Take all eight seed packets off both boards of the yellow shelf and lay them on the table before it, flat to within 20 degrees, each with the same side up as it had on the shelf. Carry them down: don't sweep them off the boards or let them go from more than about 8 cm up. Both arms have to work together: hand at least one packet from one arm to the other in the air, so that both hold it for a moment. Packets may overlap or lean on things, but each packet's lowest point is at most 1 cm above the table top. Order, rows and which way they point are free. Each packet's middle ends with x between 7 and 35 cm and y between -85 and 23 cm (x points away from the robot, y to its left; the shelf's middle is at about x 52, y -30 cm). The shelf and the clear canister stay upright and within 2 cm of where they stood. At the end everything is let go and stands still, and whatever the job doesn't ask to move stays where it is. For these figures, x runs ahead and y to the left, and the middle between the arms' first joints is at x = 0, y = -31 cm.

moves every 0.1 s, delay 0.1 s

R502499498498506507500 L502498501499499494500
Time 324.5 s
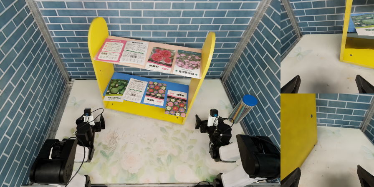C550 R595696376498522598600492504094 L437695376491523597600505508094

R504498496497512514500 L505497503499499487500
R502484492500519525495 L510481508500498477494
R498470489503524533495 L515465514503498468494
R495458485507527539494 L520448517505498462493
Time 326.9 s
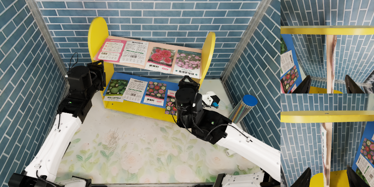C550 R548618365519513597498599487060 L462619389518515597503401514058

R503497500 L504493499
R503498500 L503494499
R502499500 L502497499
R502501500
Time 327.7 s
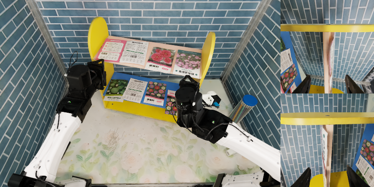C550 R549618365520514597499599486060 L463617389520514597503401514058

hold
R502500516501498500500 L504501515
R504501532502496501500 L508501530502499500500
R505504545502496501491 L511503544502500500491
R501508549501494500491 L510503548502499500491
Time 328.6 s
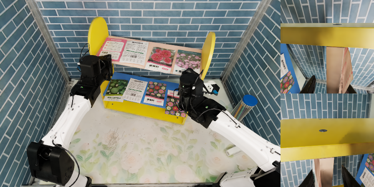C550 R556622384524514596498599486040 L468622408521515597503401515040

R493513505502496501500 L498510506
R493518503501496500500 L498518504
R494523500499497498500 L498523501
R495528497497497496500 L498528498497499501500
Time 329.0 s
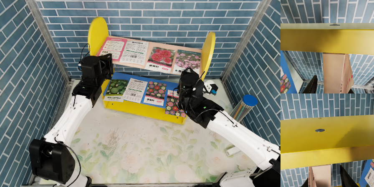C550 R556622385523510597494599492038 L468622409521509597501400509037

R495528490494497495500 L496528489494499501500
R494526485493498494500 L493528481492498502500
R494526480491498492500 L492529475491498502500
R492527478491498492500 L492529473490498502500
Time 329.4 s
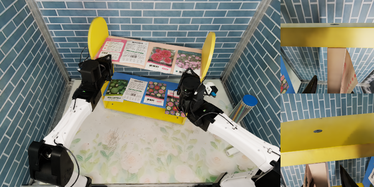C550 R556622383523507597492600494038 L467622405521506598501400506037

R491523477492498492500 L493526475490499502500
R491519477492498493500 L494522477491499502500
R491508481496498492500 L494511481495499502500
R492498484500498492500 L494500484499498501500
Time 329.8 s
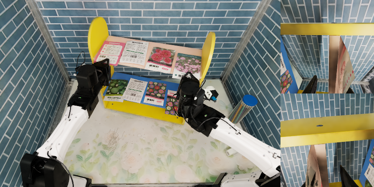C550 R554622377523508597494600493038 L466622398521507597501400507037

R493493488503498493494 L495495489502498500494
R495487491506497494494 L496489492505499499494
R497485493506497496477 L497488494506499499477
R499485495506498497480 L497486496506499499480
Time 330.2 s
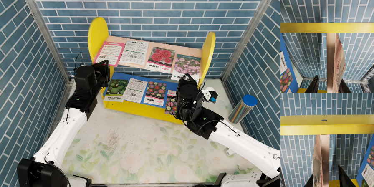C550 R552620375523505597500600495023 L465620397521506598501400506022

R499487495504498498478 L497487496504498500477
R498491496501498498488 L497491496502498500487
R498493496 L497495496500498501495
R498492496 L497495496
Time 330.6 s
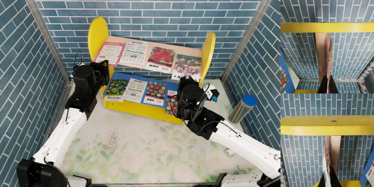C550 R553617375523502597501600498004 L465617396521503598500400503004

R497485494 L497487494
R497478492501498498497 L496480493
R495472489502498499497 L496471489502499500496
R492471487503497499497 L495466487504499500496
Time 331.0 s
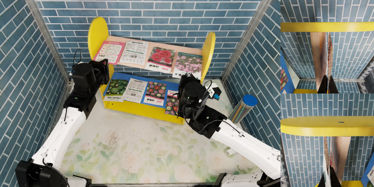C550 R553612374523501597500600499004 L465612395521502598500400503004

R493481490501497499497 L495477489
R494491494500498498497 L495486491
R496499497499498497497 L496493493
R495501497499498497497 L496493493
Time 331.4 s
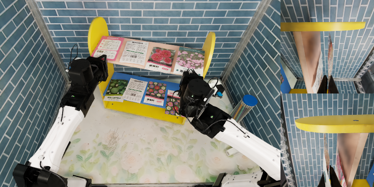C550 R553607372523499597500600501004 L465609394521502598500400502004

R494501498500497498497 L496492493
R494500498500497498497 L496491494
R495500498500497498497 L497493496
R496500499 L498497499
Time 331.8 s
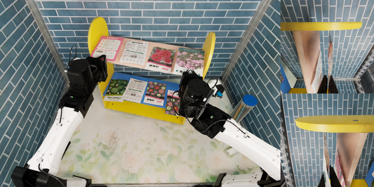C550 R552607371523499597502600500004 L465607393521500598499400500004

R498500499
hold
hold
hold
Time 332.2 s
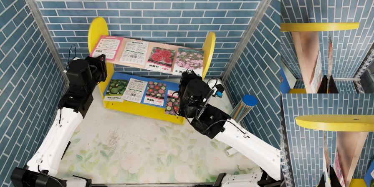C550 R551607371522500598503600500004 L464606393521500598500400500004

hold
hold
R501498499
R501498499
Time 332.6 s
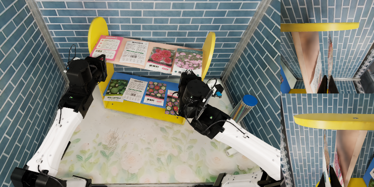C550 R551607371521499598503600500004 L464606393521500598500400500004

hold
hold
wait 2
R495501494500492500497 L500499492501499499495
R490501487501484499497 L499499484502499499496
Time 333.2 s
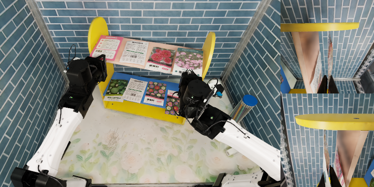C550 R551607371520499598502600500004 L464606393520500598500400500004

R487501468503469500497 L499500463505499499496
R486501453505458500497 L500502444507500498495
R487506439508451501497 L501506432508501498495
R485510433509448501497 L501507429510502498496
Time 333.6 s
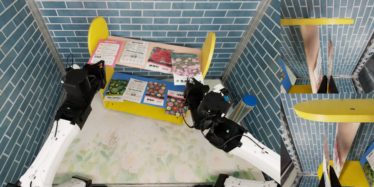C550 R551608357486494599499600506004 L465607377521495598499400495004

R483527436506449500497 L503521435507504498495
R481540440503451499497 L507536441504505499495
R480561454496458495497 L512553454498507501495
R480573465491464492497 L516564464494508502495
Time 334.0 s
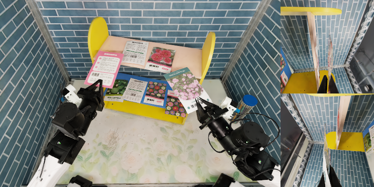C550 R552617338445485582492599513004 L467613354528485595495401486004

R479582481487471488497 L517570477490507503495
R482583489486475487497 L521578486487507505495
R485579494487478486497 L521581492484506506495
R488575496489480485497 L521581494483506506495
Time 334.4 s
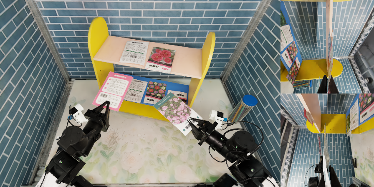C550 R548646336428505569505600498004 L474633346539495592498400495004

R490572498492481485497 L520579496483505506495
R492573502493482485497 L519580497482505506495
R499573508495485485497 L520579498483505506495
R504567513499487487497 L521577499483505505495
